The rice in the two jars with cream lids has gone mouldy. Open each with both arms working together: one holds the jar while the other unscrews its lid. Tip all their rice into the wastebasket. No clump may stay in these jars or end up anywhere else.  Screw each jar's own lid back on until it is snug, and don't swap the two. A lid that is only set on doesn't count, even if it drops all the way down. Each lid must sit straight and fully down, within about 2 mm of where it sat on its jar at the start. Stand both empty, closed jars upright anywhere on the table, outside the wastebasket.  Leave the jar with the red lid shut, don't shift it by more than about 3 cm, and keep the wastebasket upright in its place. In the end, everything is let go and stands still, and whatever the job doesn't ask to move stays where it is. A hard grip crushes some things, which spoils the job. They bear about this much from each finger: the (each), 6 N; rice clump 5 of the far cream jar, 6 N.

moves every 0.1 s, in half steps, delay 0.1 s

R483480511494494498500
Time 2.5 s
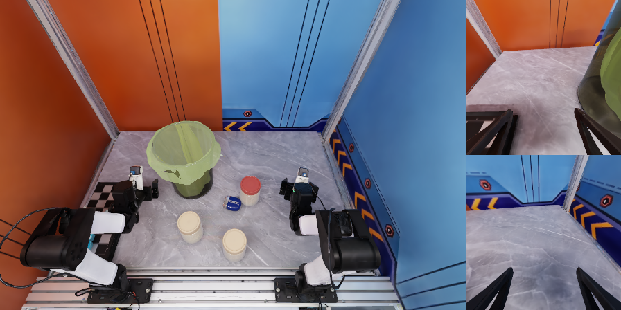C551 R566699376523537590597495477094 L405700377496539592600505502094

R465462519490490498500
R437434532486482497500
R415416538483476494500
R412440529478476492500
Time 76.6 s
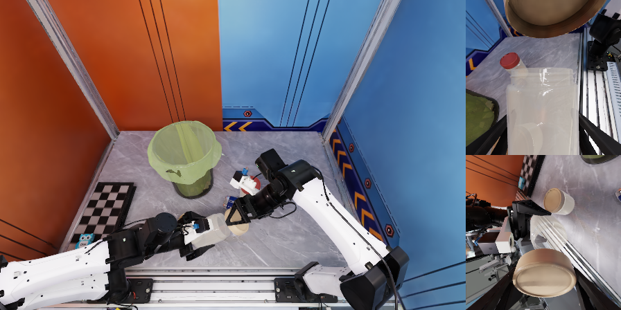C551 R500658314432570479556569546083 L480678314577552537532519407083

R496502499 L526462486501502464490
R496500500 L524464488502502467490
R496500500 L524464488502502467490
R498500499 L523462490501502468490
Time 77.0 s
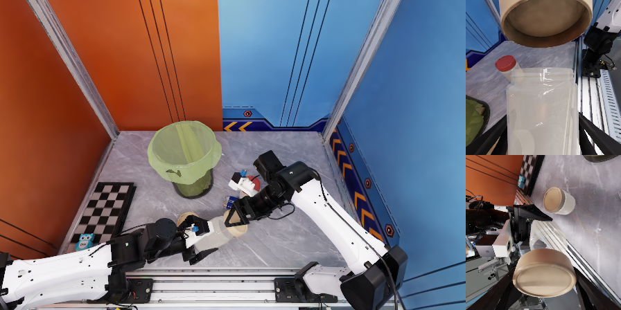C551 R499660314432570478555569547083 L482679312581546535533513407083

R500498500 L519462494504502474490
R500496500 L516462497505502476490
R500494500 L513464499505502481490
R502494501 L511470498506502483490
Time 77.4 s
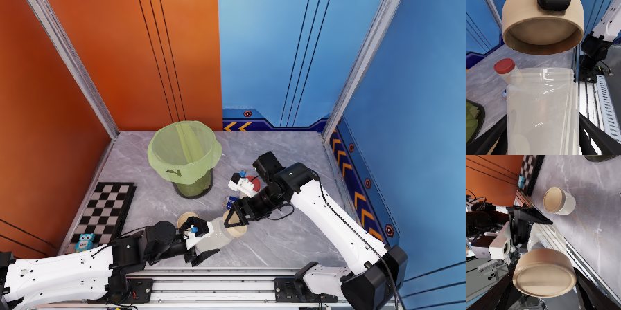C551 R499660314432570478555569547083 L484678311583542535535510407083

R502494501 L510472497506504485490
R502496501 L510472497506504485490
L509472499506504485490
L507474498505502487490
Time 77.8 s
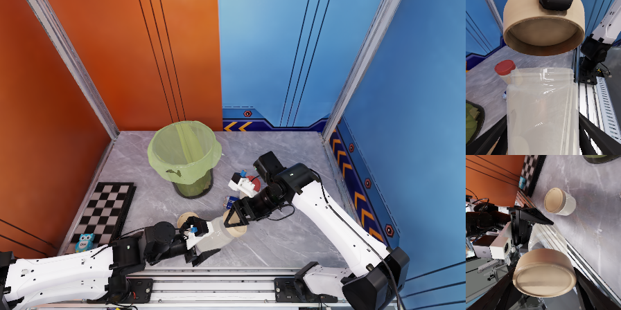C551 R499659314431569479555569547083 L484677311584540536535510407083

L505478498504502491490
L503484499503502493490
L501490498
L501496498
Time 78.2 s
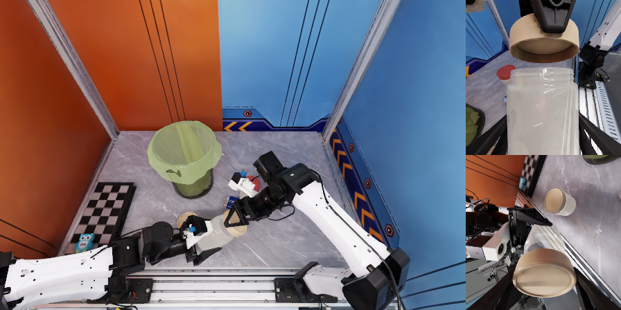C551 R499659314431569480555569547083 L485675311586535536535510407083

hold
L498504499
L498504499
L498504499
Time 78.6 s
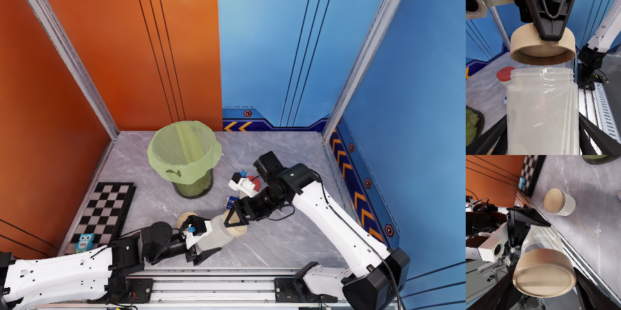C551 R499659314431570480556568547083 L485674311587534536535509407083

L500504500
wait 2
R494502500500498496490
R488506498498496493490
R480512497498496495490
R477518500
R472514500506496500490
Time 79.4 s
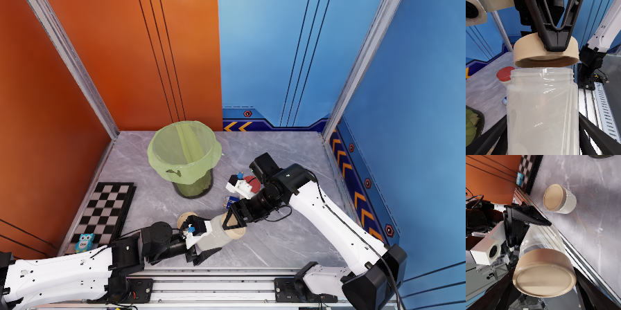C551 R497661312433571478556567548083 L485674311587534536535509407083

R470516499510492502490
R479518494514488503490
R486516491515484506490 L501494503
R494512498517484506490 L500494504
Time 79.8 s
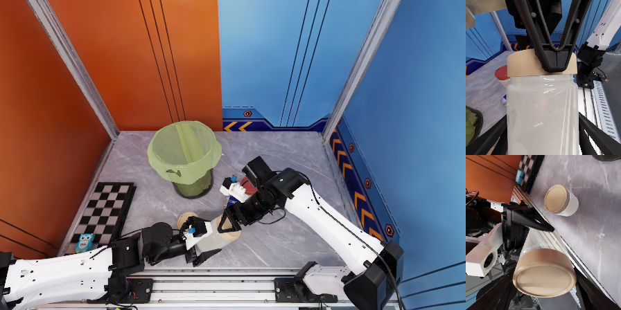C551 R494664312434572479554565554083 L485675310587536535534509406083

R501508503517482506490 L500492504
R500506506507490503490 L502492505
R498504510500498500490 L503492503
R493500506491506496490 L503490503
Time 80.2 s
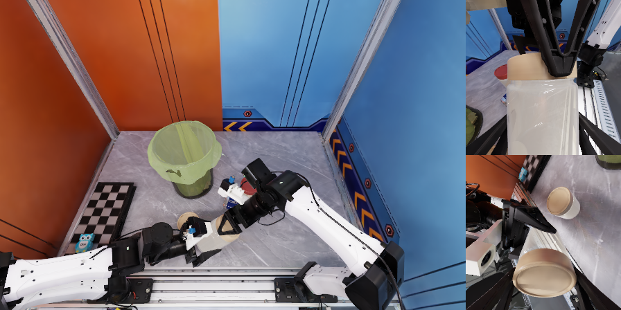C551 R494665312434572479549563561083 L485676310586536535534509406083

R490496503484512496490 L501490503
R494496500481518495490 L502490501
R496496499479520494490 L504488501
R498498499472526494490 L504488500
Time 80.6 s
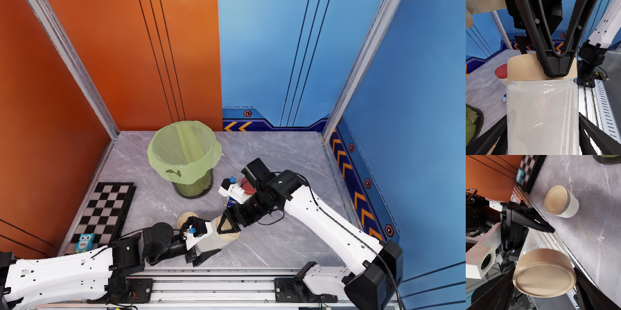C551 R493665312434572479553565554083 L485676310586537535534509407083

R497498501469532492490 L503490499
R497498501463536490490 L503490499
R497498501461538490490 L502490501
R497498501459540489490 L502490501
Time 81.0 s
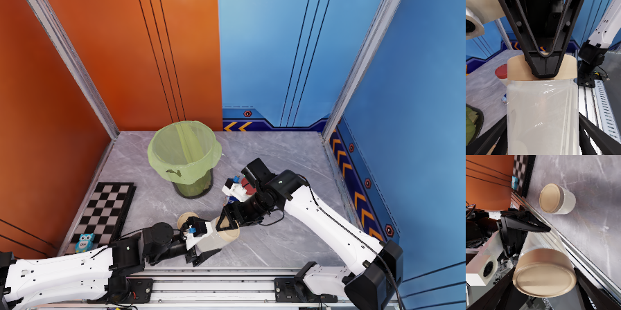C551 R493665312434572479563568537083 L485676310586537535534509407083

R498500499457542488490 L502490501
R498498499449550487490 L502490501
R498500499440560484490 L502490501
R497500501421580477490 L502492501
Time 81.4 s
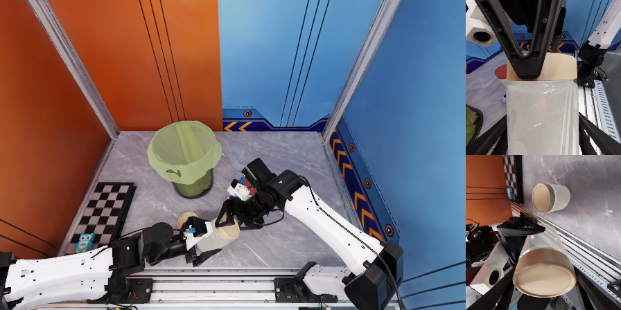C551 R493665312434572479572569511083 L485676310586536535534509406083

R497502501407596474490 L502492501
R497502501400602471490 L502494501
R497502501396606469490 L502494501
R497504501410592472490 L500496500
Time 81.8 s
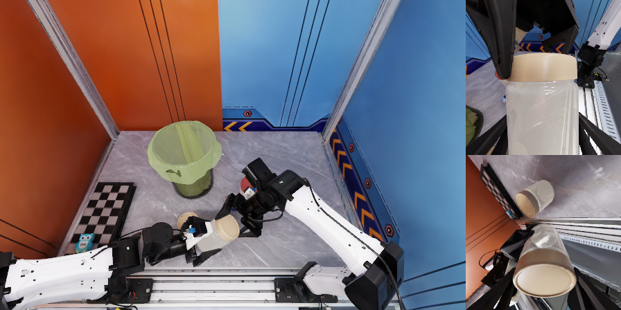C551 R493664312433571479571553454083 L485675310587536535534509406083

R497504503423578477490 L499496502
R497504503437564480490 L499496502
R497504503444556483490 L500496500
R497504503448552485490
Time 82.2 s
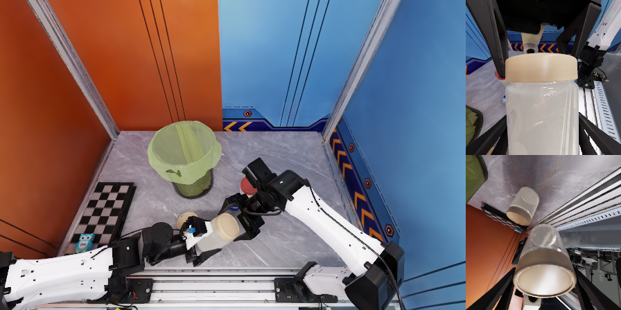C551 R494664312433571479553526420083 L485675310587536535534508406083

R496504505446556484490 L499496504
R500500500500500500490 L496496509507496503490
R500500500500500500490 L494496515509494504490
L494496515511492504490
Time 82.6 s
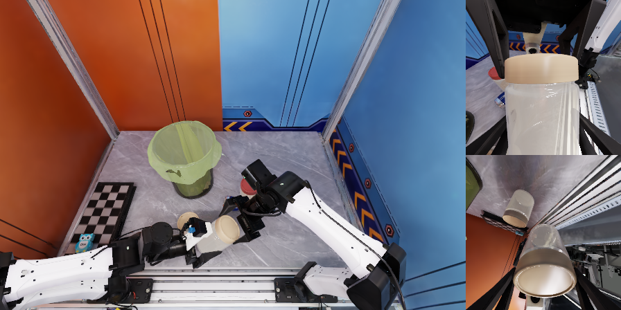C551 R494664310434572479549520415083 L486675309588536531531505405083

L496496511507494503490
L496496509506496502490
R503502497494504500490 L497496507
R501502496492504499490 L498498506
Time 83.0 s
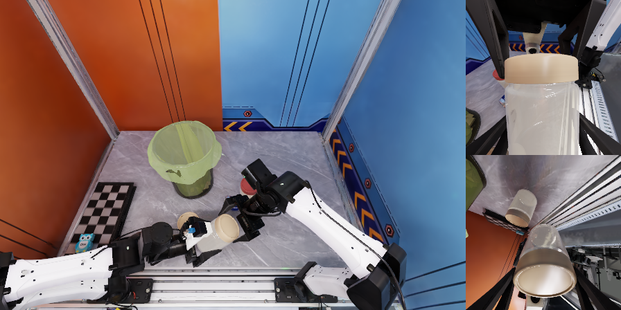C551 R493664311434572480550523417083 L485675310587536533533508406083

R502502494492502499490 L499498504
R502502494493502497490 L498498506
R501502496493502497490 L498498506
R501502496492502499490 L499500502500498500514
R501502496492502499490 L501502498500500500511
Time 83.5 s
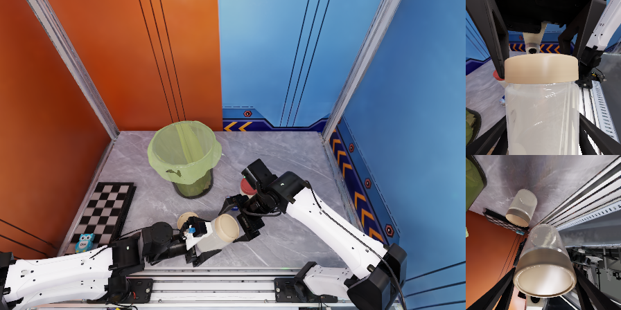C551 R494664311434572480550523416083 L485675310587535534533509406084

R500502496 L480496490498500499509
R496494494503496503490 L456524475490504509500
R498490495507492505490 L431538463485504516500
R494488500510492508490 L419564454481508527500
